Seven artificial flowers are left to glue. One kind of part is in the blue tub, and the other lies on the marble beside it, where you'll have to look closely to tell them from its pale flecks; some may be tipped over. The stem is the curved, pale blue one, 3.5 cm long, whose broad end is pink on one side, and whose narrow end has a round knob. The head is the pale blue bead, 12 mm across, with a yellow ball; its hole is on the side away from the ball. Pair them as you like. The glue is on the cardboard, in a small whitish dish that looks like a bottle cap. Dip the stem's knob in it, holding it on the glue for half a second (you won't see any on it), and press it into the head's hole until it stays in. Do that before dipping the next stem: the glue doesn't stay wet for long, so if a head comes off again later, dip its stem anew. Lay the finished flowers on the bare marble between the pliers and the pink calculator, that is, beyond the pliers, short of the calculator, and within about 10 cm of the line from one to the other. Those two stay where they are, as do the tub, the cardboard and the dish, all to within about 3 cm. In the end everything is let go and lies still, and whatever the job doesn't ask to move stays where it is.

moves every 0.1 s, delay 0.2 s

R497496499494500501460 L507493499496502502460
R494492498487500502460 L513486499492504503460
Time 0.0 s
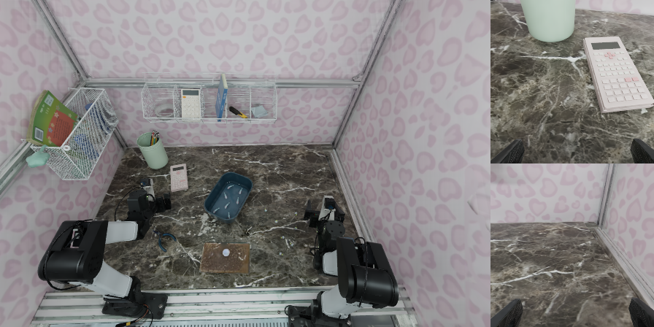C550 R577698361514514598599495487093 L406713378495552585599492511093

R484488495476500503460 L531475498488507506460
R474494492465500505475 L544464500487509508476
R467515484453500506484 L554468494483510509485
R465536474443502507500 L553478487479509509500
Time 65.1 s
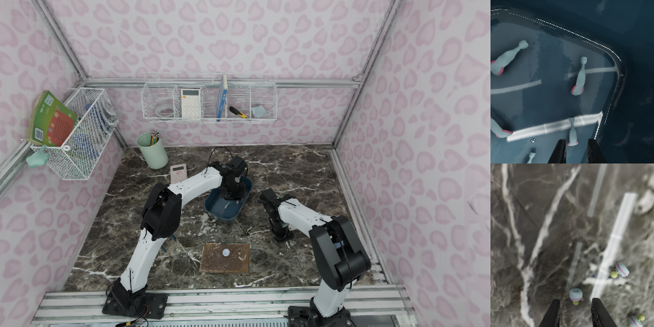C550 R538723336517598504526500403028 L492721378522596515597479490021

R502506498 L497508497
R502506498 L497508497
R502506498 L497508496
R502505498 L497507496
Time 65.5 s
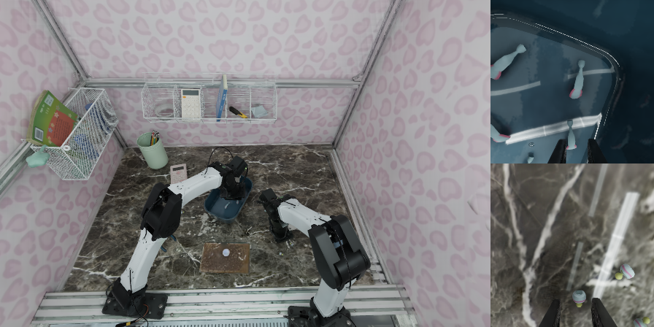C550 R538723336517598505526501403028 L492722378523596515597479490021

R502504499 L497505497
R501502500 L499503499
hold
hold
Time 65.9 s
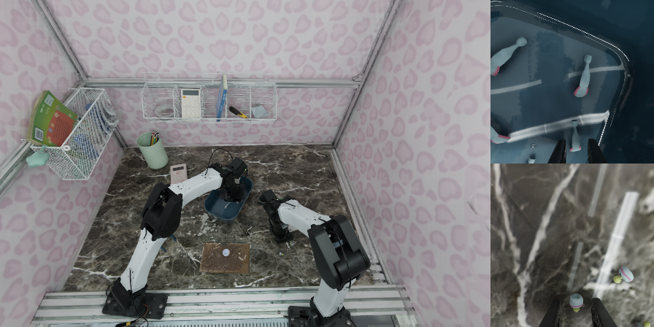C550 R538724336517598505525501403028 L492723377522597514597480490021

hold
hold
R501500499499500500472 L500500500500500500480
R501500499499500500472 L500500500500500500480
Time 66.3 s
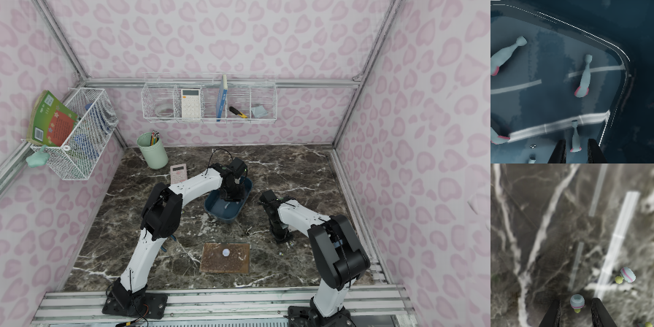C550 R538725336517598505525501403028 L492723377522597514597480490021

R500500499499500500488 L500499500500500500493
R500500499500499500491 L500499500500500500494
R500499499500500500491 L500499500500500500494
R500499499500500500491 L500499500500500500494
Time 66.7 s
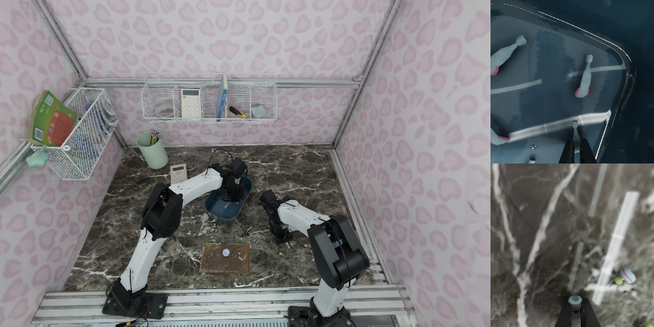C550 R538725336517598505525501403009 L492724377521597514597480490008

R500492500 L500490500
R500484500 L500482500
R500475500 L500466500
R499466502 L501452501
R499466503504490500491 L497449491498505502494
R499470502505480499491 L493453478495509505494
R500476500505469496491 L486465458491515509494
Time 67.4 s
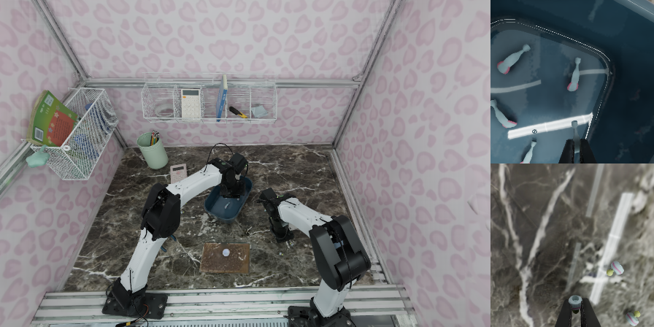C550 R538719336517598504525500403009 L493713379523596515597479489008

R499480499505462494491 L482472444488520511494
R499483497505458492491 L480476435487523510494
R499484500506456491491 L479472433488525508494
R498484503508456490491 L478472433488525506494
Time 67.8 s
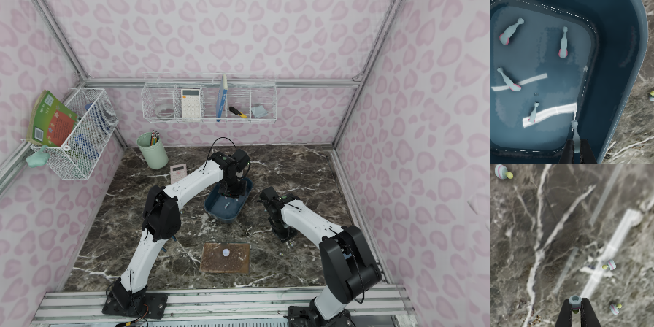C550 R539714335518598512549501413009 L491709369516599505597486479008

R497485505508456489491 L479475435488525505494
R497485506508456488491 L479484435487525504494
R497485507508456487491 L479489435486525503494
R496485507508457485491 L479495436485525502494
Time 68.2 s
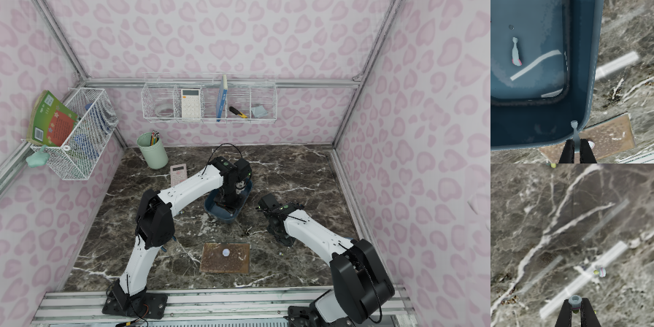C550 R539712332521595524582496443009 L486705348506599487589489455008

R495485508509457484491 L481497438485525500494
R495486508508458483491 L483506443485525499494
R496485508508458482491 L485514447484524498494
R495485508508459481491 L490513464488519496494
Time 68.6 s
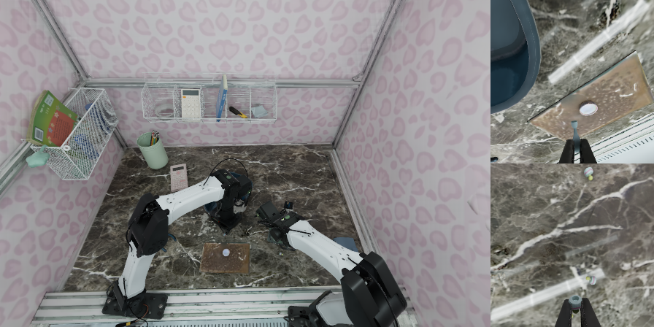C550 R540710331522591536597484481009 L481709329496595471576484437008

R494485508508460480491 L496509480492513495494
R494485508508461478491 L500503492495508494494
R494485508508462477491 L501501495497506495494
R494484508508463476491 L498501494496504497494
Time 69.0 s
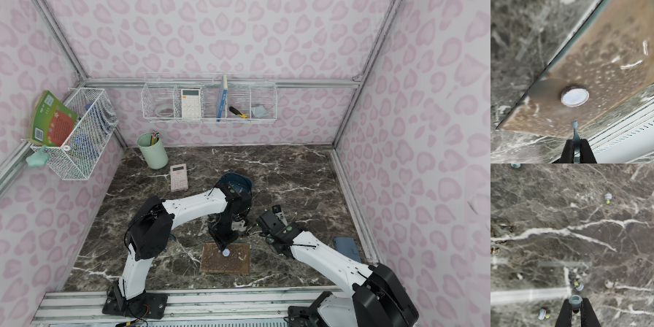C550 R540708330524585547592465518009 L479715321491592462566477428008

R494484508508464476491 L497501494496503498494
R493484508508465475491 L496499495497502499494
R493484507508466474491 L496498495497501500494
R493485507508467472491 L496498495497500500494
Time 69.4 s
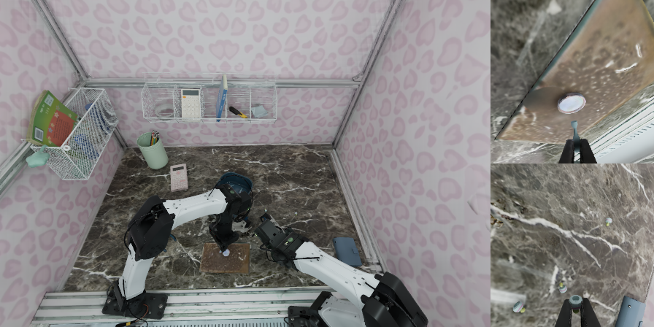C550 R540707329525577558568443546009 L479716321493592462563475426008

R493484507508468472491 L496497495497500500494
R493485507508470471491 L496497495497500500494
R492484508508471470491 L496497496
R492485508507476474491 L497496496
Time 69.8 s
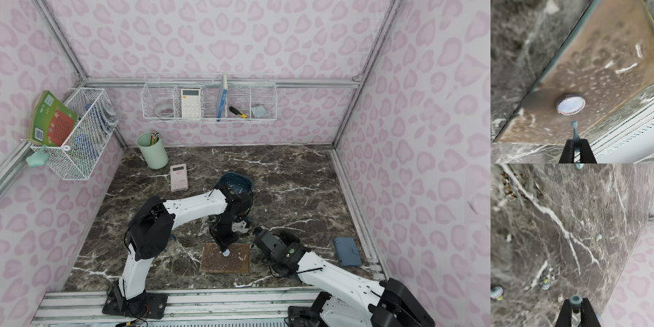C550 R540706329526568568531427561009 L479716320493592461562474426008

R493485508507480479491 L497496497
R493486508507487488491 L498496498
R493487507506492495491 L498497499
R492489507505496500491 L499497499
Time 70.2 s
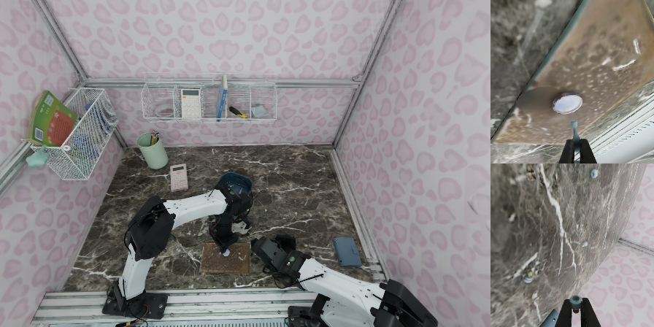C550 R540705329527561575500422563009 L479716319493591460562473427008

R492490506505497502491 L499498500
R492491505505498503491 L500498500
R492491505504498503491 L500498501
R493493504504499503491 L501498501
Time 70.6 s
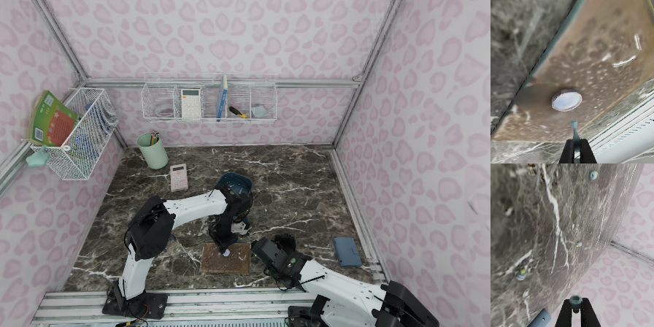C550 R540704330527558577493422562009 L478716319492591459562472427008

R495495502502499503491 L501498501
R497496501 L501498501
R498498501 L501498501
hold
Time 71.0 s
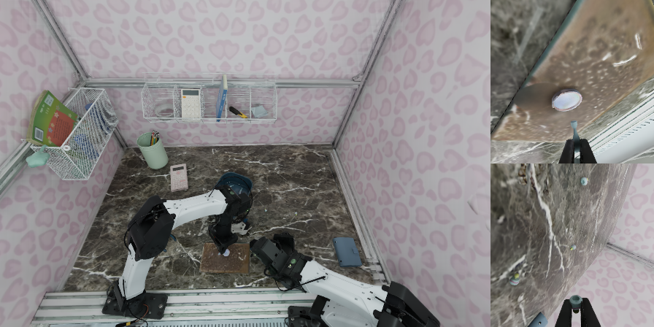C550 R539702331525556579494420559009 L478716319492591459562472427008

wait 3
L500505501
L500509501
L500512501
L501513501
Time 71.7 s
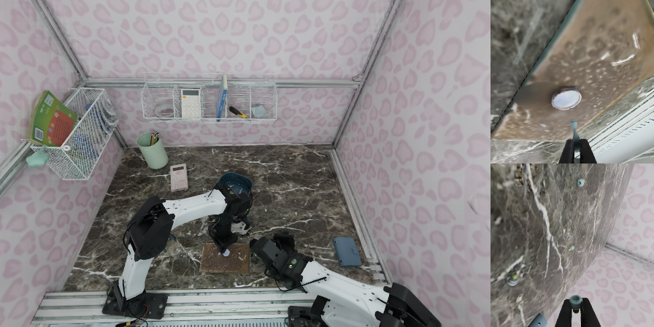C550 R539702331524556579495419559009 L478716319492591459562472427008

L502514502
L502515502
L502515502
L502515502
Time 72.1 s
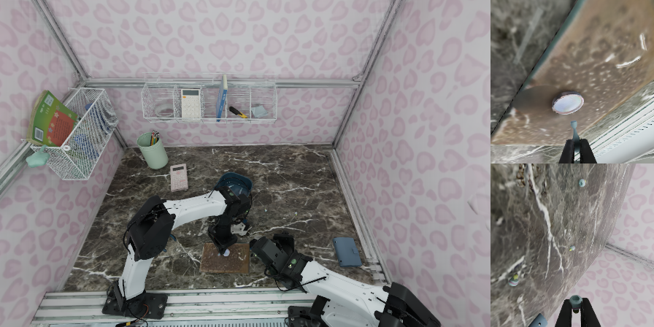C550 R539702331524557579494420559009 L478717318492591459562472427008

L502515502
L501514501
L501513501
L501512501
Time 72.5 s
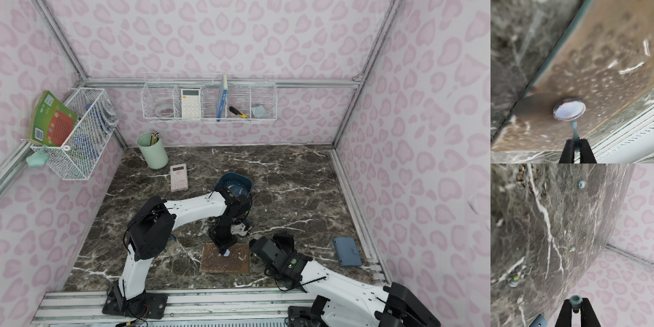C550 R538702331523557579495420559009 L478719319493591460562472426008

L501511501
L501511501
L500511501
L500511500
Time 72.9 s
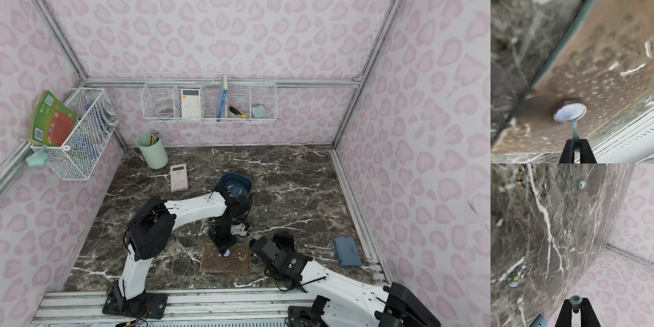C550 R538702331523557579495420559009 L479719319494592460562472426008

L499509500
L499506500
L499504500
L499504500
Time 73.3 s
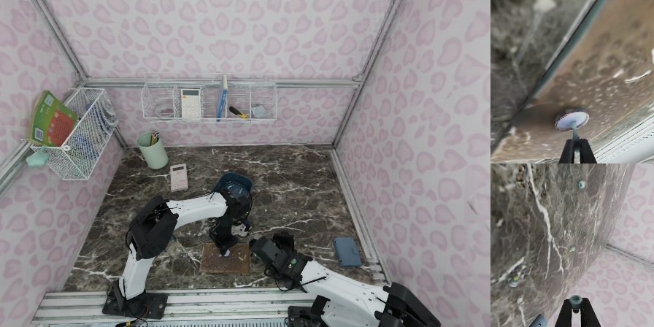C550 R538702331523557579495420559009 L479721319493591460562472426008

L499503500
L499503500
L499503500
L499503500
L499495500
L499488500
L499479500
L499469500
L498465504500506493494
L496464507500511484494
L492465513500518475494
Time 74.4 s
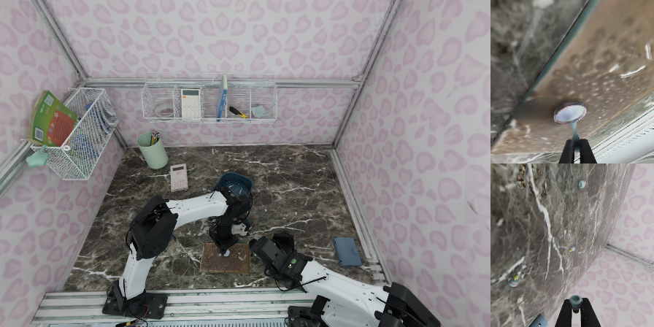C550 R538702331524557579495420559009 L479718319493591459561472426008

L491463519502521468494
L493466522504525463494
L495470524506527461494
R492499501 L497474525508528460494
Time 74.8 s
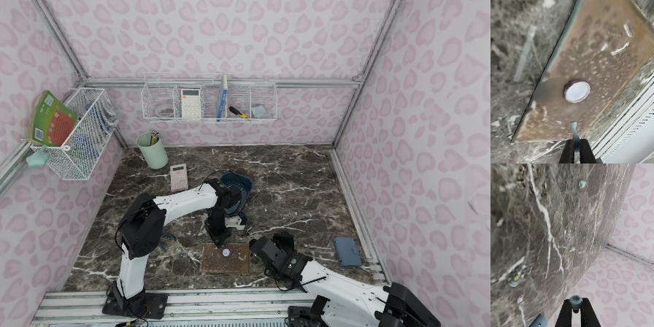C550 R538702331524557579495420559009 L475713324504591458546461420008

R483497503 L498474526511528459494
R469496505 L498475525513528458494
R461494506 L499474525515528458494
R459493507503502501491 L501474525518527458494
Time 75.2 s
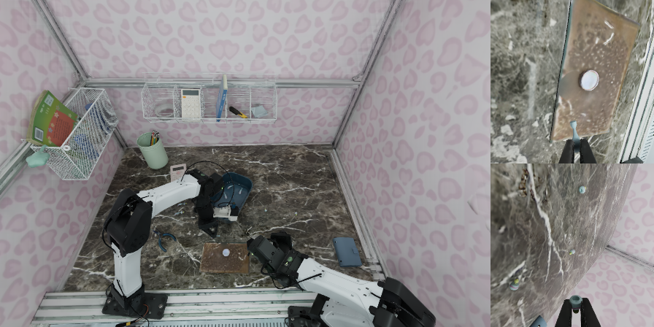C550 R535702332523558578494421561009 L471711333525587457514453413008

R461493507504503500491 L502474525519526458494
R463493507504504500491 L504476521521525458494
R463494507503503499491 L506478520521524458494
R464494507503503499491 L509482512518520466494
